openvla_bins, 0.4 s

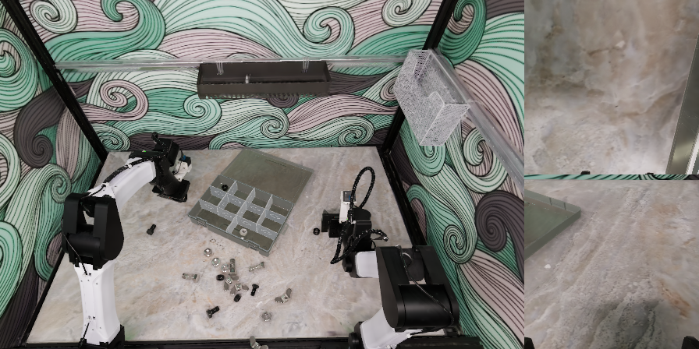R 245 120 949, 1 -40 92, 100 -2 -2, 93. L -273 76 1005, 8 45 89, 95 24 -21, 35. Camera 881, -2 -65 -76

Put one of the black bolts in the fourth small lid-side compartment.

128 128 128 128 128 128 255 99 148 121 115 120 125 99
